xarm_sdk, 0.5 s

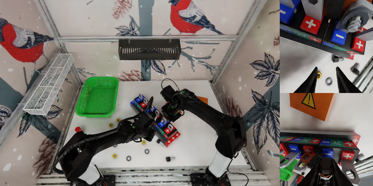R 311 -98 143, 13 12 -98, -80 -58 -17, 26. L 240 2 94, 33 -45 -83, -58 -79 20, 42. Camera -111 72 887, 64 -1 -77, -2 -100 0
right.set_servo_cartesian([310.8, -98.3, 143.1, -170.1, 1.1, -53.6])
right.set_gripper_position(247)
left.set_servo_cartesian([240.2, 1.9, 94.4, 166.6, -31.7, -29.1])
left.set_gripper_position(392)

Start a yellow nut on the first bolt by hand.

right.set_servo_cartesian([309.2, -95.4, 142.1, -170.3, 2.1, -53.4])
right.set_gripper_position(0)
left.set_servo_cartesian([218.1, 31.8, 67.2, 172.5, -9.1, -13.4])
